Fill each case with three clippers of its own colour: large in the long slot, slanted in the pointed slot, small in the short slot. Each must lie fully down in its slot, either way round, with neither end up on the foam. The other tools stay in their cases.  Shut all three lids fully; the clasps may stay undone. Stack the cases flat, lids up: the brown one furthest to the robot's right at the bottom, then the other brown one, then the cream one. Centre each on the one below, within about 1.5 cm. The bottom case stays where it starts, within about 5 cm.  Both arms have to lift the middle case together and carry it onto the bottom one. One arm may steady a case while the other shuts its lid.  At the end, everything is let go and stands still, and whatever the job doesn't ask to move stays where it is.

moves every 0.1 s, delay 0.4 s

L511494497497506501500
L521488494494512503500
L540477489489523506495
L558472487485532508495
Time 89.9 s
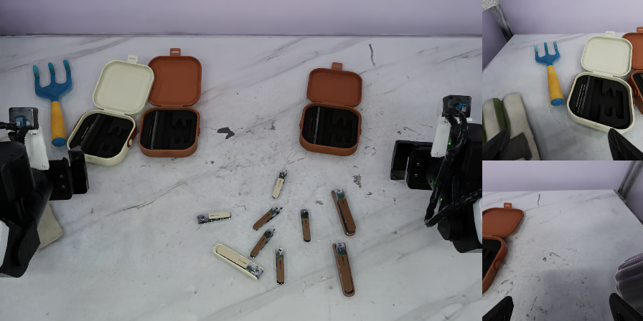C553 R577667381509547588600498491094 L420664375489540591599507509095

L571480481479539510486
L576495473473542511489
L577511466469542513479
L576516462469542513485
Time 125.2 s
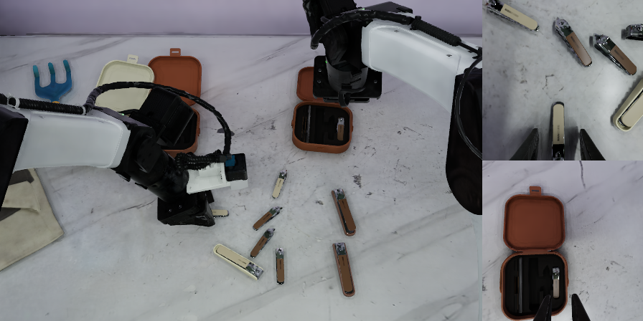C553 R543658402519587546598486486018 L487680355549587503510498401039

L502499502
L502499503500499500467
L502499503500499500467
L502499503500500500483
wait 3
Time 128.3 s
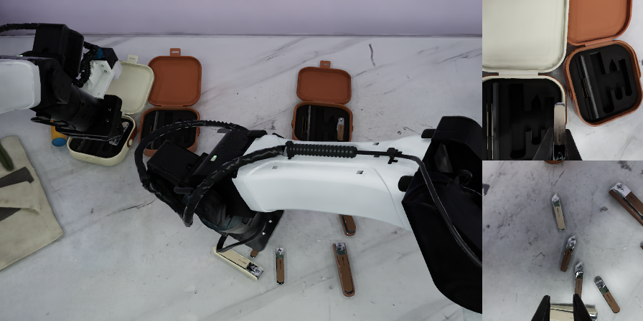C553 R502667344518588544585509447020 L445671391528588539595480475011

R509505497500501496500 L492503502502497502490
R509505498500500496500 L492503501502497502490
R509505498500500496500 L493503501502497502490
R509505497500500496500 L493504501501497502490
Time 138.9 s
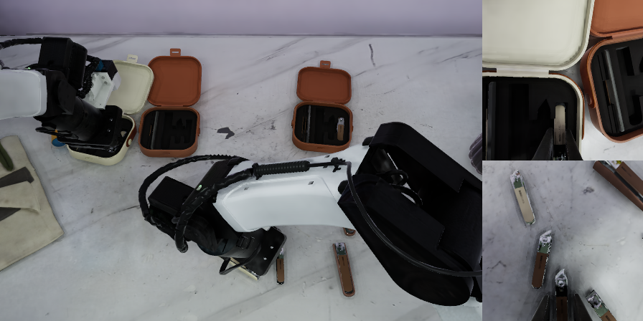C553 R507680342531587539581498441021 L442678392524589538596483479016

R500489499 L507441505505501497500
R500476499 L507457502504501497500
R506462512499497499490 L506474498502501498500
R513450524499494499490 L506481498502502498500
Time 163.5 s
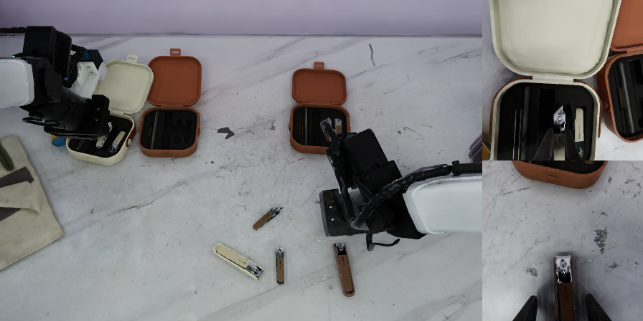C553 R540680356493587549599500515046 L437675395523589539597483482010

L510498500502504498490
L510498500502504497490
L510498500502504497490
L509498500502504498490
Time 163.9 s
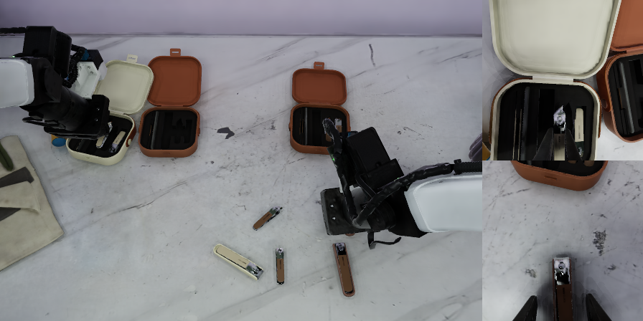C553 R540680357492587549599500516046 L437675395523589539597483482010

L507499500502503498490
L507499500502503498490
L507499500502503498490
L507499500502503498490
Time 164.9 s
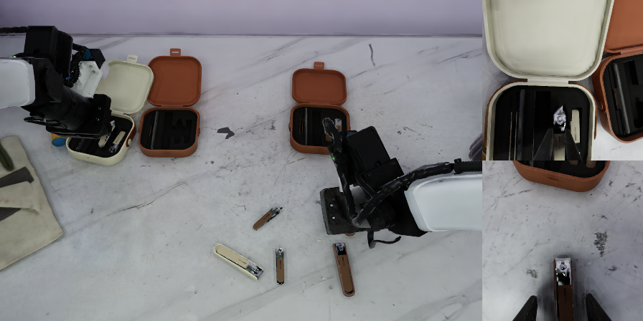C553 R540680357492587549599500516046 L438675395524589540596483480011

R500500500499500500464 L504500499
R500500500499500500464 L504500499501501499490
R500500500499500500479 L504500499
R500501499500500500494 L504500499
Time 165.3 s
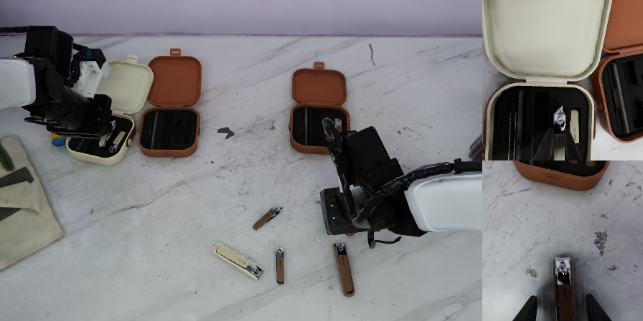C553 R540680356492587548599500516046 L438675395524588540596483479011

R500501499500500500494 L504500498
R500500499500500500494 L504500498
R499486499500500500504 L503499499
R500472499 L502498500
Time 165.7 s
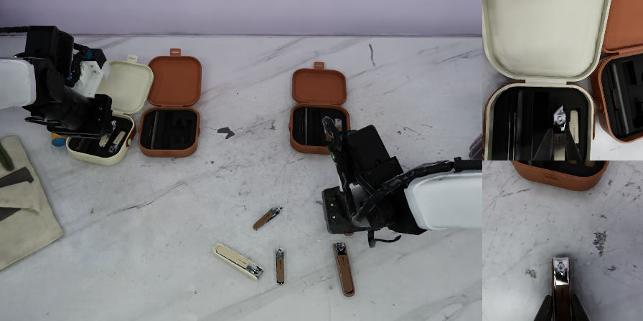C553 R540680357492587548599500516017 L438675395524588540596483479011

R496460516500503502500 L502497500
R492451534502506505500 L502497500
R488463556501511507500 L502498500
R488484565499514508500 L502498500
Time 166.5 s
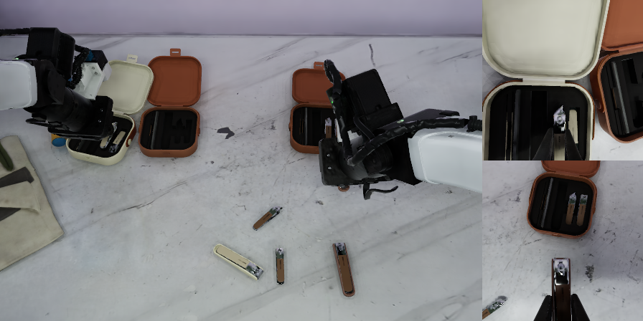C553 R537664372492585552599504510017 L439675395525588540596483479011

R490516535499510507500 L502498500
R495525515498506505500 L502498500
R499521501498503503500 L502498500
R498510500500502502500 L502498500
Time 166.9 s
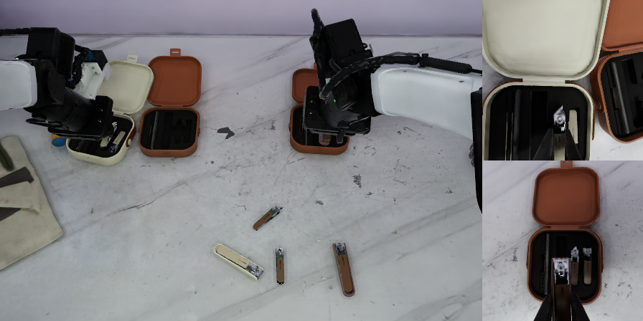C553 R533666395493586551599511495017 L439675395525588540596483479011

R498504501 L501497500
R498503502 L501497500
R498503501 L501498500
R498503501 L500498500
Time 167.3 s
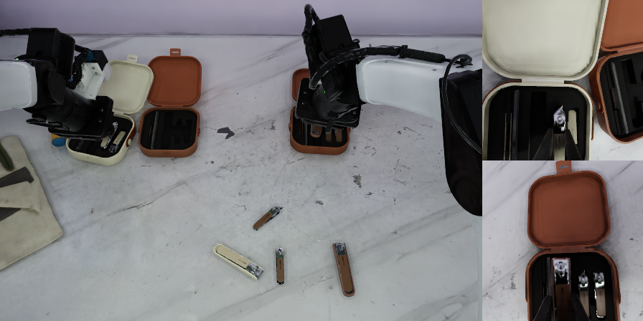C553 R532672401494587549598514489017 L439675395525588540596482479011

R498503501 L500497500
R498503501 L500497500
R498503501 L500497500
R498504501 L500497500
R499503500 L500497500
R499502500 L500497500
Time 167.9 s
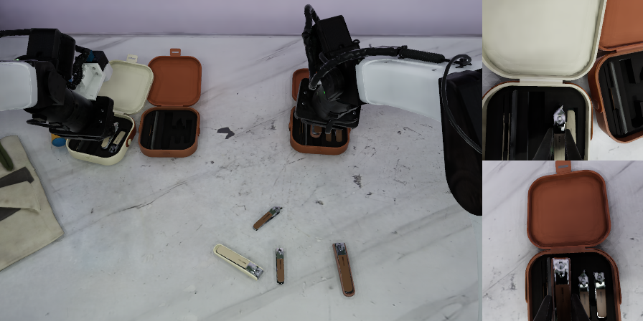C553 R532672401493587549598514488017 L439675395526588540596482478011

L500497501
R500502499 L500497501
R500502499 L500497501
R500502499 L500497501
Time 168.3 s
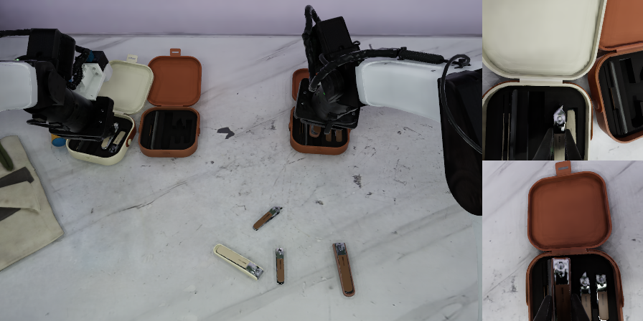C553 R532672402493586550598515487017 L439676395526588540596482478011

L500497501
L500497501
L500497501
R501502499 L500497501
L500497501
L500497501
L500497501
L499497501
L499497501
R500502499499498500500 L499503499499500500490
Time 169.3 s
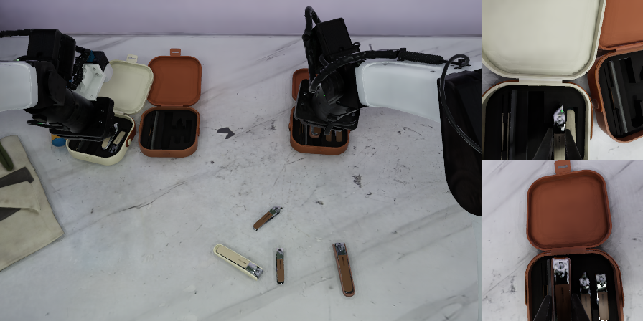C553 R532673402493586550598515487017 L439676395526588539596482478011

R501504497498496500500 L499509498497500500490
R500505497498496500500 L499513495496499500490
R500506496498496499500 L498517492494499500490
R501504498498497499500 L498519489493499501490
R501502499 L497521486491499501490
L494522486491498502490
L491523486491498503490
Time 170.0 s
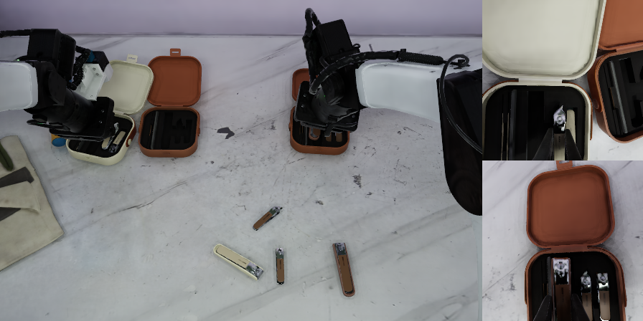C553 R531674401492587549598516488017 L439676395526588539596482478011

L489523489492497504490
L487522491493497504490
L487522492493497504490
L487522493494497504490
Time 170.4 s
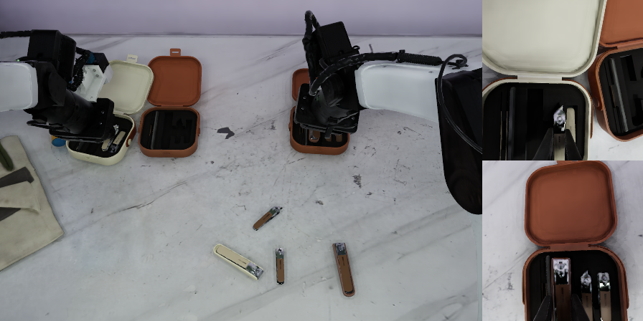C553 R531675401492587548598516489017 L439676394526589538596482479011

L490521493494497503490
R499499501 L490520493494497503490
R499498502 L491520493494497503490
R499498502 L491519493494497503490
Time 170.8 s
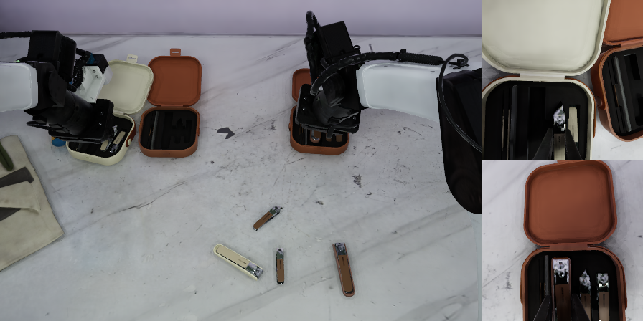C553 R532675400491588547598515490017 L439677394524589538596483479011

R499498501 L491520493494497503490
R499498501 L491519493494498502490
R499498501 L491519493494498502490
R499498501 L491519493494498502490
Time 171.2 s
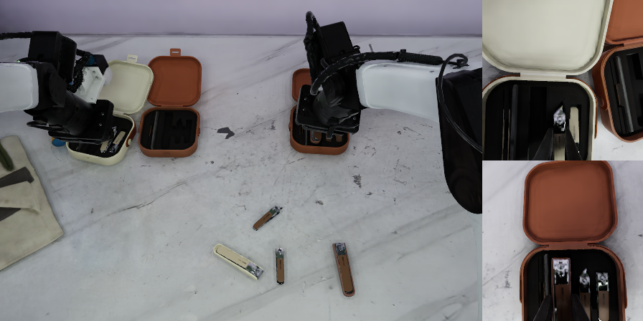C553 R532675400492588547598515490017 L439677394524589538596483479011

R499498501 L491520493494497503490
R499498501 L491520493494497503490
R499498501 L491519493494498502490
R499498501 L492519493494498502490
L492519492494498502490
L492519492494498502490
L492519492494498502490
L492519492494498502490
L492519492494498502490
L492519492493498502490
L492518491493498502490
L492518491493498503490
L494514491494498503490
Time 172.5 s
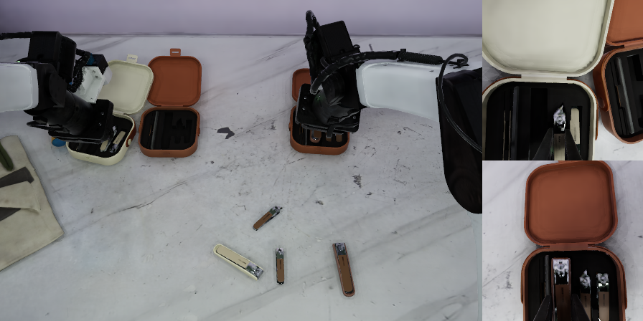C553 R532675400491588547598515490017 L439677394524589539596483479011

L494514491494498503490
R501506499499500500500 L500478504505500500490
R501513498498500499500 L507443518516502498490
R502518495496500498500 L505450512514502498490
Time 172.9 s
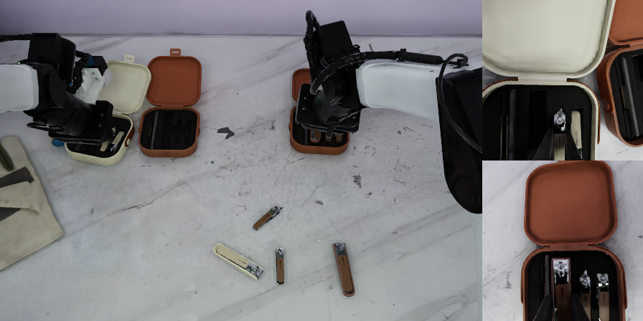C553 R532675400491588547598515490017 L438678394524589538596482480011

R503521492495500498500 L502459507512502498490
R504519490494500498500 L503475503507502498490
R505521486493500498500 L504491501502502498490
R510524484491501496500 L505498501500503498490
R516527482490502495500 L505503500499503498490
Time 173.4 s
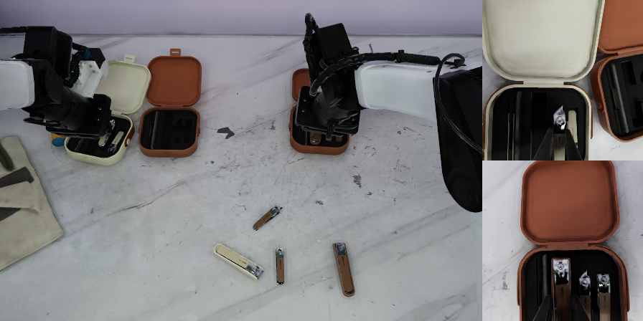C553 R532676400492588546599514490017 L438673396524587542596483479011

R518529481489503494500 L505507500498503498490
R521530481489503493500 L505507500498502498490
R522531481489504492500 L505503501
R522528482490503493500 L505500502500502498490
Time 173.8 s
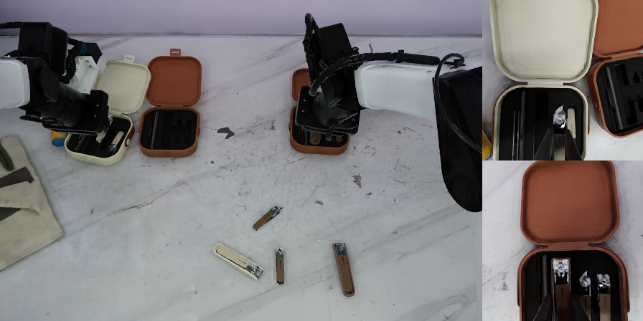C553 R532676400492588546599514490017 L438672395524587543596484479011

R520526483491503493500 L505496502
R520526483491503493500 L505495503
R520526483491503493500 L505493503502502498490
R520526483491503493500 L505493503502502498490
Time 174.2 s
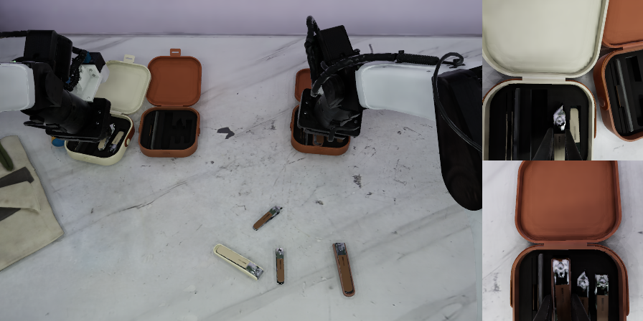C553 R533678400493589544599513489017 L438676394524589540596483479011

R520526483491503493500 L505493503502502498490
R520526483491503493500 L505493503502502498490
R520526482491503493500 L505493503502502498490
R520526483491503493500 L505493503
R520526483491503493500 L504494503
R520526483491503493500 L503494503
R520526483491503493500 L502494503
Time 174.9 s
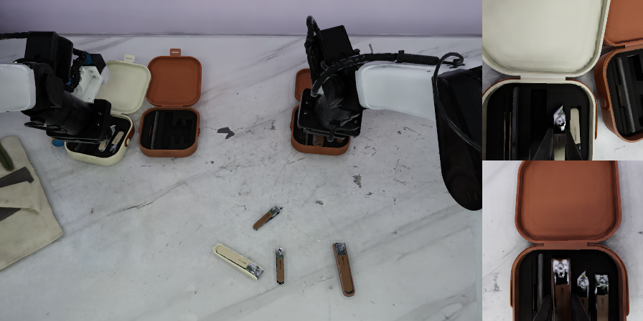C553 R533678400493589544599513489017 L438677394525589539596482479011

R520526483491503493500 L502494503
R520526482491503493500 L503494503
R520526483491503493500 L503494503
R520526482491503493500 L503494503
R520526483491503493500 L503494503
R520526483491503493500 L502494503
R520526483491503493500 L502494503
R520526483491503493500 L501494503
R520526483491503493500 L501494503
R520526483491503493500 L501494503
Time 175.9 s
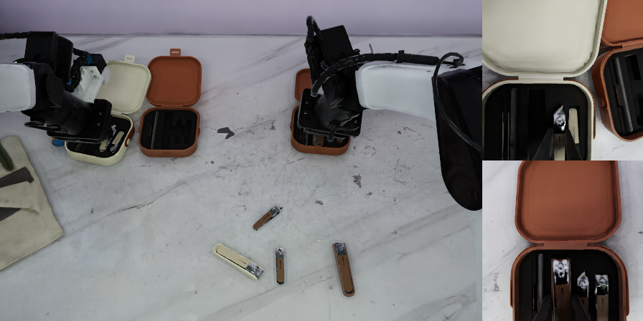C553 R533678400493589544599513489017 L438677394526588539596482478011

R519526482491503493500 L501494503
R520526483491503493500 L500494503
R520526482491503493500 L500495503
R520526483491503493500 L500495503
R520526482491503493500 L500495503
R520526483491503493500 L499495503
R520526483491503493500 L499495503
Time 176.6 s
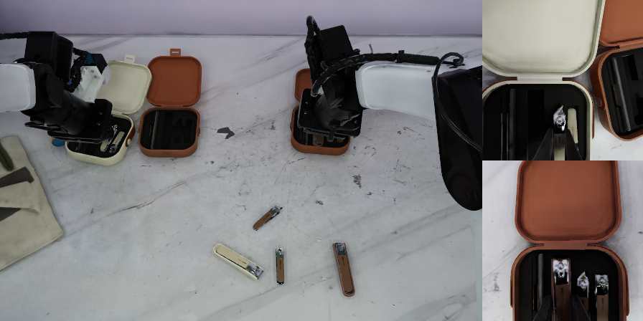C553 R533678400493589544599513489017 L439676394527588539596481478011

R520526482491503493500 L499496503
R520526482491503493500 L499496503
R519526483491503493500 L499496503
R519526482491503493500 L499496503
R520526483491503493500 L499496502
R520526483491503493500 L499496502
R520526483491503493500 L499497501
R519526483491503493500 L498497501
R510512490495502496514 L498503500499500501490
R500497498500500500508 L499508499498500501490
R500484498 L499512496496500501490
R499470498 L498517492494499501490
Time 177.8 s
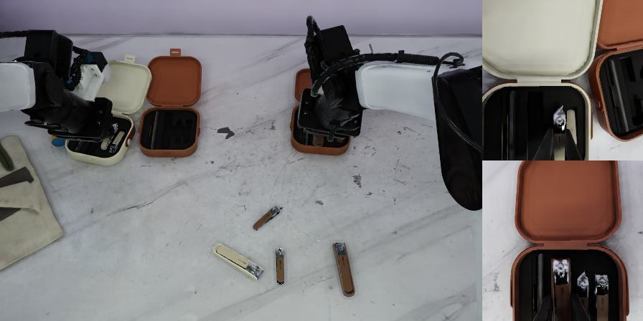C553 R533678400493589544599513489017 L439676395527588539596481478011

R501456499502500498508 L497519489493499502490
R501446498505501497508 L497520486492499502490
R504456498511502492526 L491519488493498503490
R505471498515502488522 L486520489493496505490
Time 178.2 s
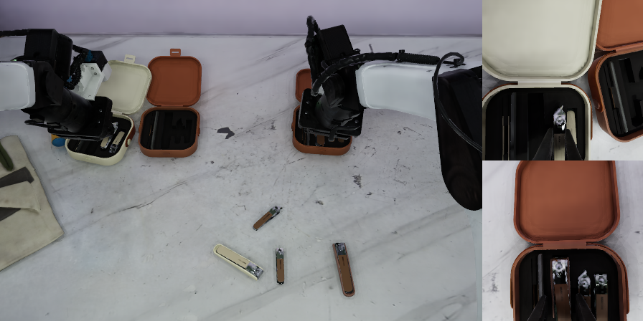C553 R534677400494590544599512489025 L439676395527588540596481477011

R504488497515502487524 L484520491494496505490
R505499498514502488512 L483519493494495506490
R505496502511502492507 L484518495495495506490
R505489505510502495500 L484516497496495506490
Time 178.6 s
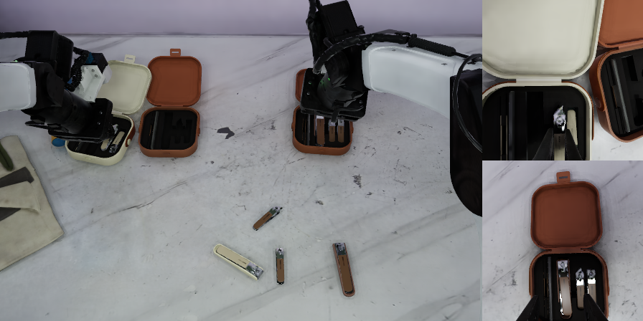C553 R534665401497587549599510488047 L439676394527588539596481478011

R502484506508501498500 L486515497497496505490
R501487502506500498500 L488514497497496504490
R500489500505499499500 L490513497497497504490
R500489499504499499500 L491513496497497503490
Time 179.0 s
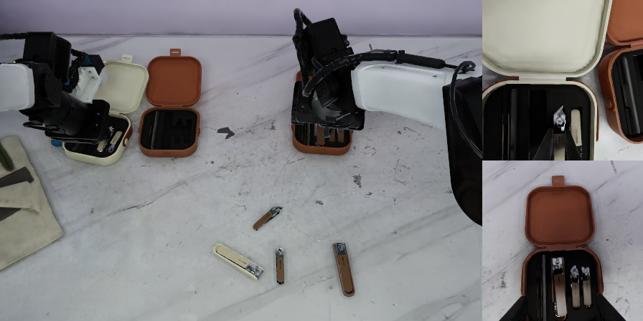C553 R535668399507583555599500488065 L437677394525589538596482479011

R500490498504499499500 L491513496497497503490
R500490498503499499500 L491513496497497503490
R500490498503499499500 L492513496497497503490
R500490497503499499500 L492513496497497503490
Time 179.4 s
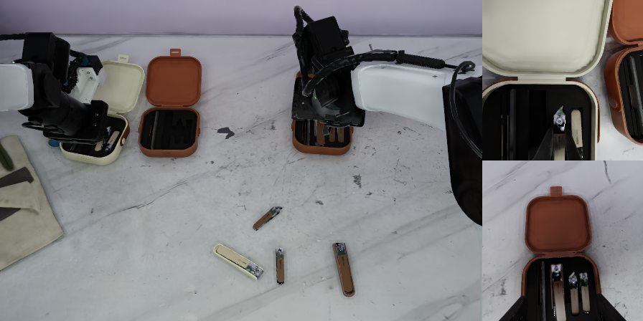C553 R535667401508581558599500486065 L436678394523589538597484480011

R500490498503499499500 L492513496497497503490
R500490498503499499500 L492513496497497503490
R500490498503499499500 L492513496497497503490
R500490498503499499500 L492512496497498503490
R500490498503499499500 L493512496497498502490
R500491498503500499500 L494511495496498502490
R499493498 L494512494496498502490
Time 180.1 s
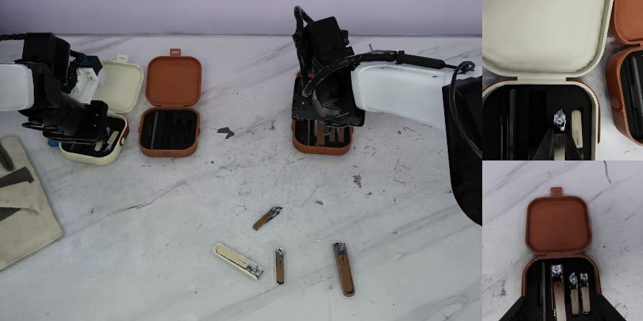C553 R535667402508581558599500486065 L435678395522590538597484481011

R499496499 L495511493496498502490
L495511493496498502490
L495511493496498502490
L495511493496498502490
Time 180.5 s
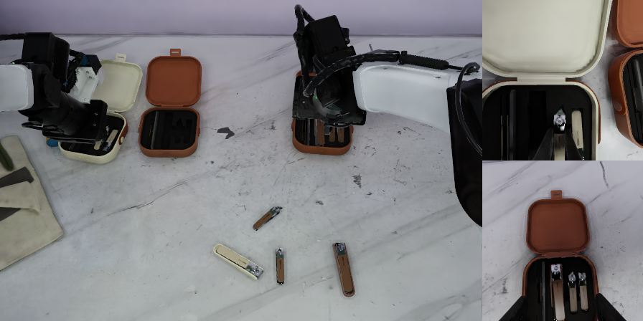C553 R535665401509580560599499487065 L435678395522589539597485481011

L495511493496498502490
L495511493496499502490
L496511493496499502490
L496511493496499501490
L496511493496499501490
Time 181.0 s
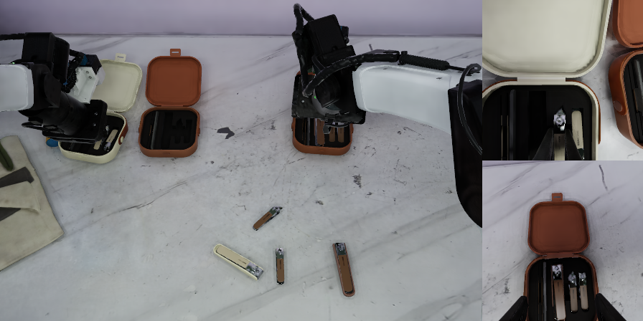C553 R535664401509579561599499487065 L435678395521589540597485481011

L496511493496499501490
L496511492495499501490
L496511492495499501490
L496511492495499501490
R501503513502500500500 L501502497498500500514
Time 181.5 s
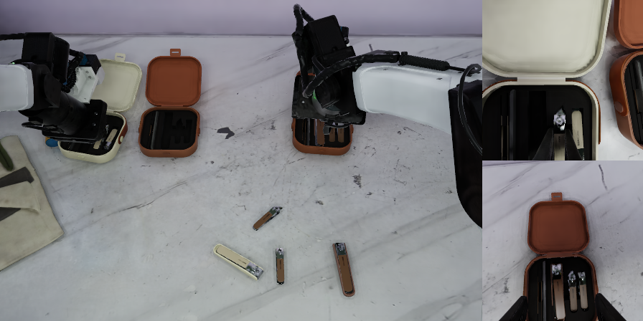C553 R535664401509579561599499487065 L435678396521589540597485481011

R502505525503499500500 L505492502502501498507
R503509546506499500491 L505484502502501498505
R503515563508499500491 L507473503502502497500
R507524572508499499489 L507459503502502497500
R507528571507498499494 L507445504503502497500
R505526570508497499491 L507441504505502497500
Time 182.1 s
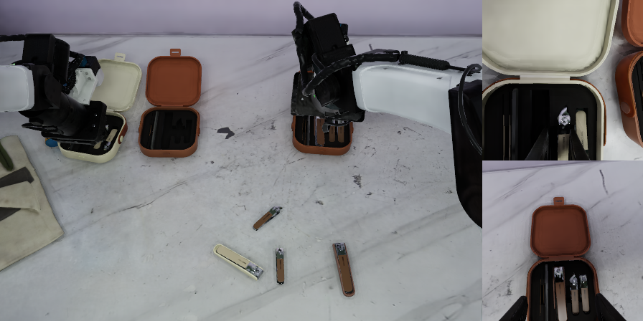C553 R535663402508578562599499487065 L434679396520590540597487482020

R503523570508496500494 L507442502505502497500
R503529556505496499494 L507455501504502497500
R504537541500496499500 L507468500503502497500
R505544521495497498500 L507476499503502497500
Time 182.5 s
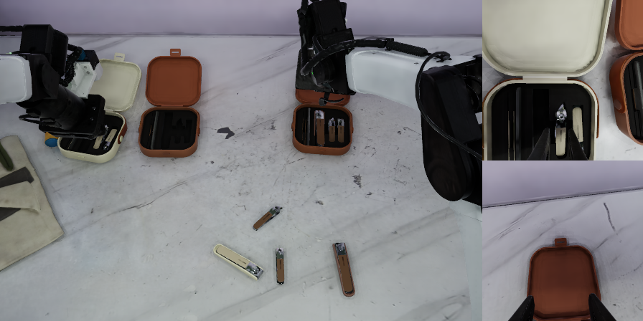C553 R536666425509571570599501486051 L434675396520591538597486482017

R504547509492497498500 L507477500503502497500
R504547500491498497500 L507476502504502497500
R505545497491498498500 L507476503505502497500
R505541497492498498500 L507475504506502497500
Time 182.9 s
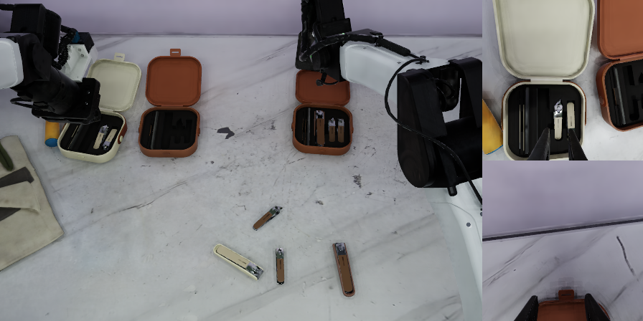C553 R537669441509564576599502487044 L434667396520590539597486482017

R505537497493499498500 L507475504506502497500
R505533498494499499500 L507475504506502497500
R505529498494499499500 L507475504506502497500
R504517500496499500500 L507475504506502497500
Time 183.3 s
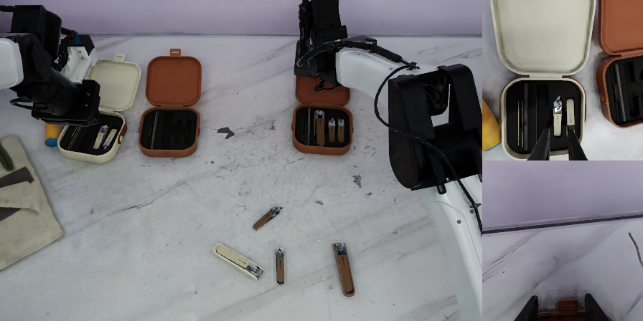C553 R537677443509567574599500489044 L434668395520591537597486482017

R503506502498499500500 L507475504506502497500
R503507502 L507477504505502497500
R504507502 L507483503504502498500
R504508502 L505491502
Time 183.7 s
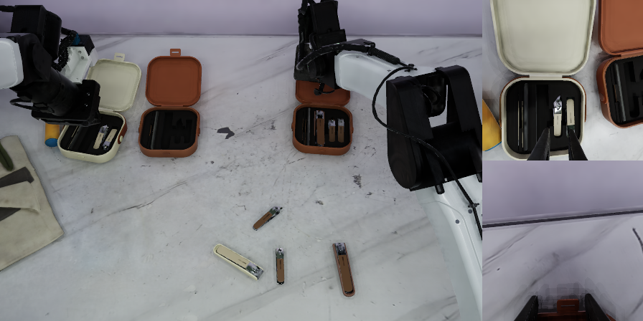C553 R537679443509568573599499489044 L434668395520591537597486482017

R504508502 L504497501
R503508502 L503498500
R503507502 L504498500
R504508502 L504498501
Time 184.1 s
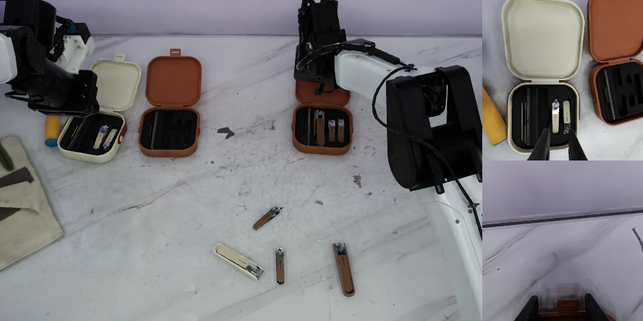C553 R537679443509568573599499489044 L434662396521589541597486481017

R504508502 L504498501
R504508502 L503498501
R504508502 L503498501
R504508502 L503498501
R503508502 L504498501
R503511500 L504498501
R502514498 L503498501
R501515497497499499500 L503499501
R500516497497499499500 L502499501
